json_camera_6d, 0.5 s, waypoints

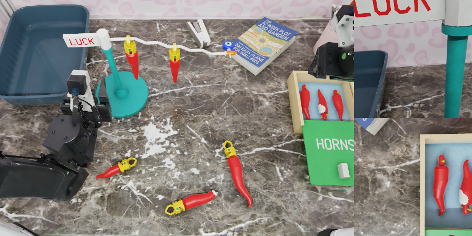R 333 -107 636, -7 6 100, 99 9 7, 45. L -202 -86 669, 0 -89 47, 100 3 6, 47. Camera 716, 0 -46 -89
{"right": {"position": [0.333, -0.107, 0.636], "rotation": [0.090, -0.994, 0.061, 0.993, 0.094, 0.066], "gripper": 0.045}, "left": {"position": [-0.202, -0.086, 0.669], "rotation": [0.066, -0.464, -0.883, 0.998, 0.034, 0.057], "gripper": 0.047}}

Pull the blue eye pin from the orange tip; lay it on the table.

{"right": {"position": [0.157, -0.164, 0.642], "rotation": [0.084, -0.996, -0.033, 0.973, 0.075, 0.217], "gripper": 0.046}, "left": {"position": [-0.028, -0.071, 0.677], "rotation": [0.020, -0.460, -0.888, 0.998, 0.062, -0.009], "gripper": 0.046}}
